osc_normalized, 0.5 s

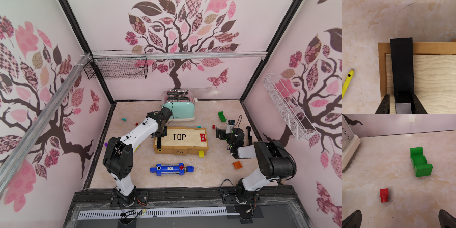R 394 -299 75, 91 4 -41, 1 -100 -8, 92. L 335 147 126, 28 9 -96, -5 -99 -10, 24. Camera -128 71 888, 64 -1 -77, -2 -100 -1

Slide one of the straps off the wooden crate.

[0.000, 0.000, 0.000, 0.000, 0.000, 0.000, -1.00, 0.005, 0.070, 0.000, 0.000, 0.000, 0.000, 0.48]
